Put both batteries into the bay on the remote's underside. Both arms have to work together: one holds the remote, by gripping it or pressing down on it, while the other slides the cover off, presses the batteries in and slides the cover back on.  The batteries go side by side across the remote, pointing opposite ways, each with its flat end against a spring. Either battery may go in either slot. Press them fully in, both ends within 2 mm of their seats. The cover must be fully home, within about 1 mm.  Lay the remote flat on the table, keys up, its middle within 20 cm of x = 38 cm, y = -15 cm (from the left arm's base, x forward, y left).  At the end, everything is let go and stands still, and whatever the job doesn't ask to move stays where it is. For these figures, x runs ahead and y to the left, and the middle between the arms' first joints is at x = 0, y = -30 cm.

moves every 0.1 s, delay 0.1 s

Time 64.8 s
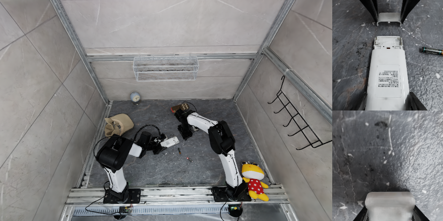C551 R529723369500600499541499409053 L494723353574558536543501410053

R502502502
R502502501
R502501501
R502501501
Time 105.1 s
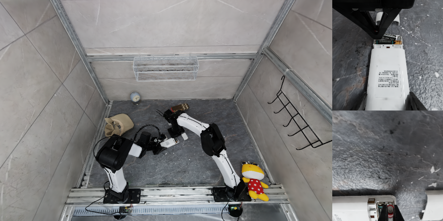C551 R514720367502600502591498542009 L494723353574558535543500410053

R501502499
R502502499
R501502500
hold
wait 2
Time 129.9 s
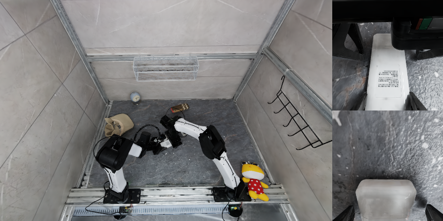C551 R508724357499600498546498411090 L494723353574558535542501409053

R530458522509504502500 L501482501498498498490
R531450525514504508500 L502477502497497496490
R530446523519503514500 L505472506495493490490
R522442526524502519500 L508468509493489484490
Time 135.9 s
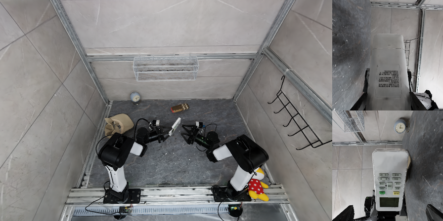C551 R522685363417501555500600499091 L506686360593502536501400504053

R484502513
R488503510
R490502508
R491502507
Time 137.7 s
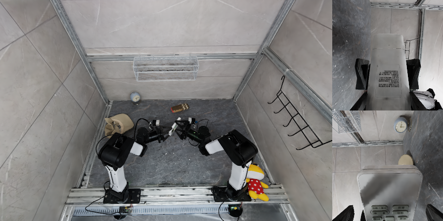C551 R512685370416502554500600497083 L506686360593502536501400503053

R500500500500500500468
R500500500500500500489
R500500500500500500489
R500500500500500500490
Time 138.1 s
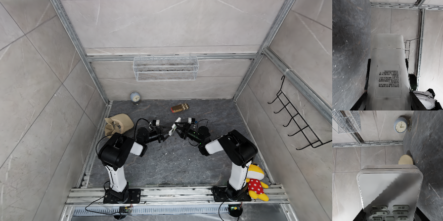C551 R511686370416502554500600497053 L506686360593502536501400503053

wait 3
L500500500500500500536
L500501500500500500536
L500501499500500500524
R500496500
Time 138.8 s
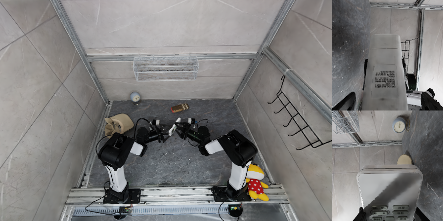C551 R511687370416503554501600496053 L506686360593502536501400503086

R500496500 L499502499
R500496500 L499502499
R500496500 L485503494
R500497500501500500490 L472502488
R500497500 L470502486
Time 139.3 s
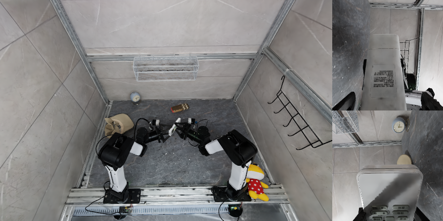C551 R511687370416503554501600495053 L504686360593502537501400503087

R500502500495502496490 L467494481
R499507500489503491490 L468487477503504499500
R499507500488503490490 L473488477503505499500
R499506500488503488490 L472488476502505499500
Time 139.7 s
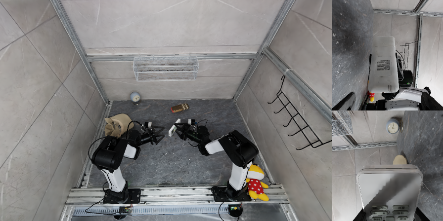C551 R511689370417510555505599489053 L492686357591502540501400504087

R500511500486503486490 L471489474501506500500
R501515499487503486490 L475491474499506500500
R501518498485502484490 L482493479499505500500
R502520497483502482490 L491500483497506500500
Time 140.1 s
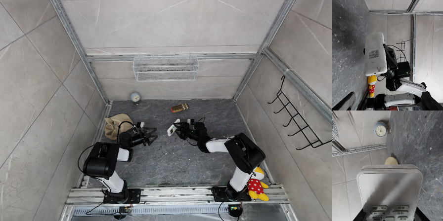C551 R510691371421525555514596477053 L482681353591499541500400499087

R502520497482502479490 L497505485494505500500
R503520495481502477490 L500505488494504500500
R504522492481501476490 L500505490495503500500
R506524490480501475490 L501505492495503500500
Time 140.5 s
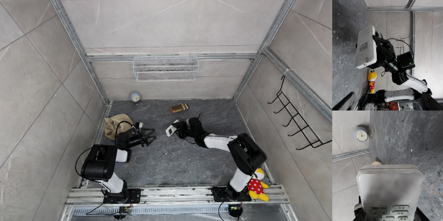C551 R509695373428547552529587461053 L481680351593499538500400498087

R508528489479500474490 L500505492495502500500
R509533488478500473490 L500505493495502500500
R511540486477499471490 L500504494495502500500
R513543483476498470490 L500503497497501500500
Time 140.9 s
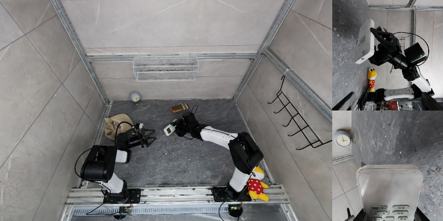C551 R507697374440566545544574450053 L481681349593500536500400500087

R514540481476497470490 L500502498
R514536481477497470490
R516534480477496470490
R517534478477496469490
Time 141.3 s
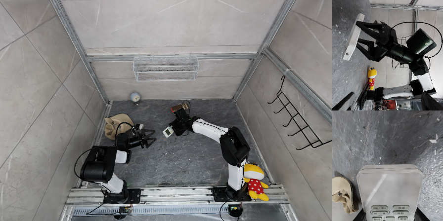C551 R506704375457585532560553440053 L481682349593501536500400503087

R519534477476495469490
R521533475476495468490
R523531473476494468490
R525528471476493468490
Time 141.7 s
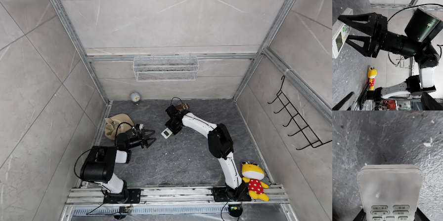C551 R504711376477596518571530436053 L481682349593501536500400503087

R527527470479494474490
R528524470483496480490
R529519470486498485490
R524515477489499488490
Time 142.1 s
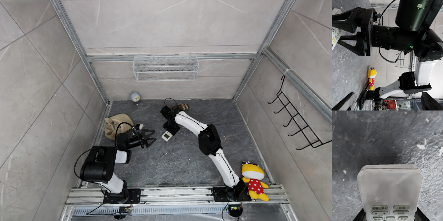C551 R505717374492599507577511437053 L481682349593501536500400503087

R521517479491499490490
R520519479491499490490
R519521480491499491490
R517517483492499492490
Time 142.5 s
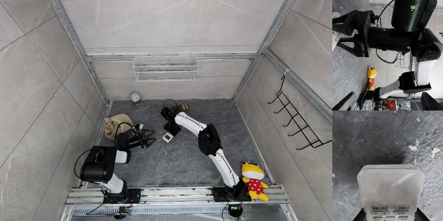C551 R506719373495600505577507437053 L481682349593501536500400503087

R516516484492499493490
R516515483492499492490
R517514482492499492490
R517513482492499492490
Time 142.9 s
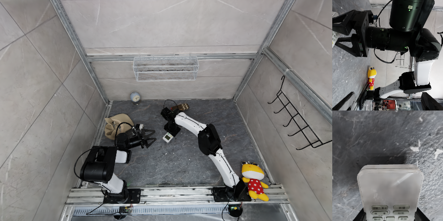C551 R506720373494600506577508437053 L481682349593501536500400503087

R517513482492499492490
R517511482492499492490
R516510484492499493490
R513507487494499494490
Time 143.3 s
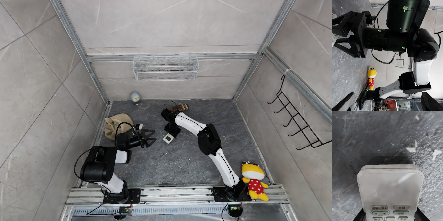C551 R507722372496600504578505437053 L481682349593501536500400503087

R510505490495499495490
R506504493496500497490
R503502496
hold
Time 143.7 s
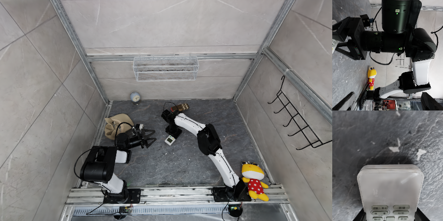C551 R510724369501600500578499438053 L481682349593501536500400503087

hold
R500499500500500500524
R500499500500500500524
R499499500500500500517
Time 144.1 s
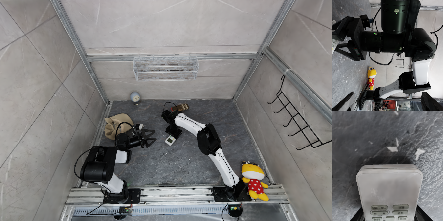C551 R510724369501600499578498438067 L481682349593501536500400503087

R498499502
R498499503
R498499503
R498484503
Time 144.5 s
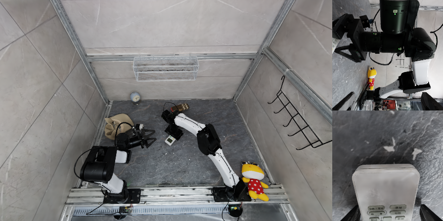C551 R511724368502600498578497438075 L481682349593501536500400503087

R498469502
R498458502
R501457498
R505473494
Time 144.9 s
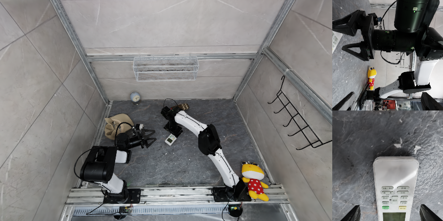C551 R509714371499600502578502438075 L481682349593501536500400503087

R507491492496500497500
R508503491496500496500
R505504494497500498500
R502502497
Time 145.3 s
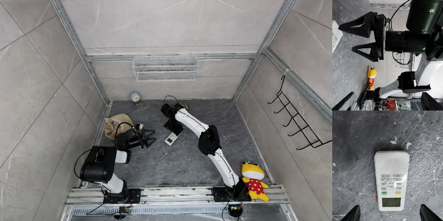C551 R509709370500600500578500438075 L481682349593501536500400503087

R502502498
R502501497
R502501498
R501501498
hold
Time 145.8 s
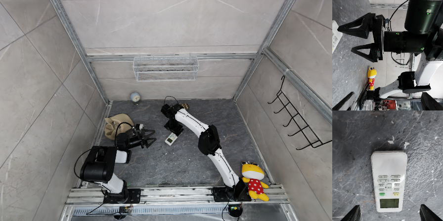C551 R510710369501600499578499438075 L481682349593501536500400503087

hold
R499498501
R499497501
R499497501
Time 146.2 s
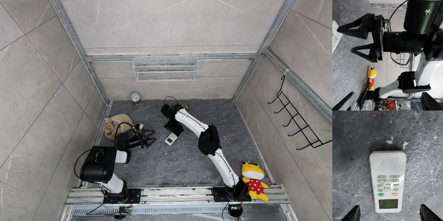C551 R510711369502600498578498438075 L481682349593501536500400503087

R499497501
R499497501
R498497500
R498497500
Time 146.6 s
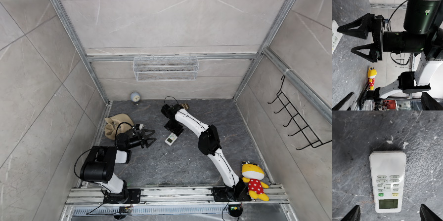C551 R510711369502600498578498438075 L481682349593501536500400503087

R499497501
R499497501
R499497501
R499497501
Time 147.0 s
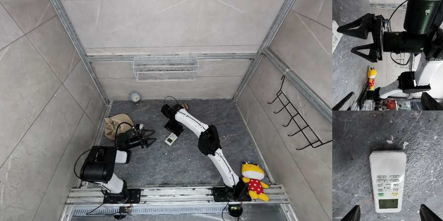C551 R510711369501600498578498438075 L481682349593501536500400503087

R499498501
R499498501
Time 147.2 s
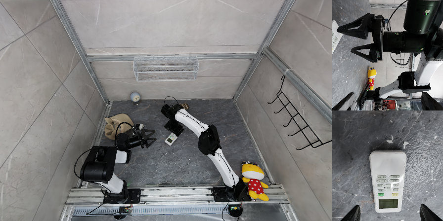C551 R510711369501600498578498438075 L481682349593501536500400503087

done
